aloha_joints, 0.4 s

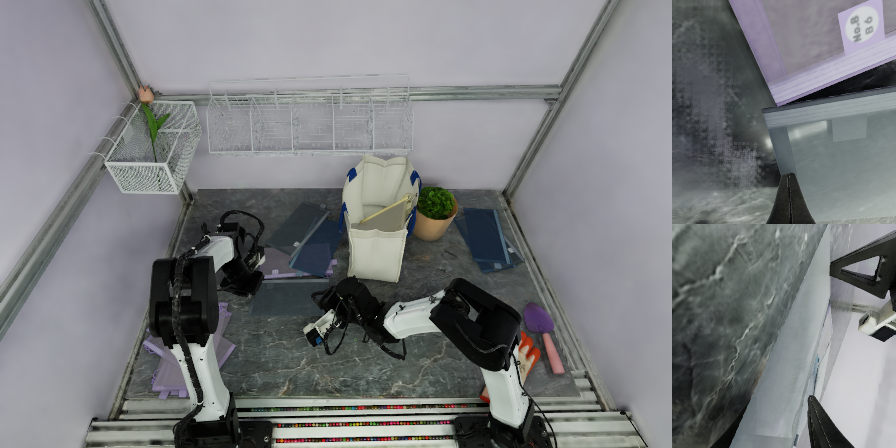R joints 52 119 57 28 -2 -92, 319 104 37, 50 67 -55, 32 45 84, 38. L joints 3 114 74 -51 7 19, 352 298 15, -2 -13 -99, -28 -95 13, 0. Camera -109 70 900, 63 -2 -78, -2 -100 0
[0.051, 1.990, 1.296, -0.888, 0.128, 0.332, 0.00, 0.907, 2.069, 0.994, 0.489, -0.034, -1.602, 0.40]

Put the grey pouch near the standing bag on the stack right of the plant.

[0.048, 1.995, 1.280, -0.882, 0.127, 0.331, 0.00, 0.913, 2.054, 0.986, 0.529, -0.033, -1.590, 0.20]
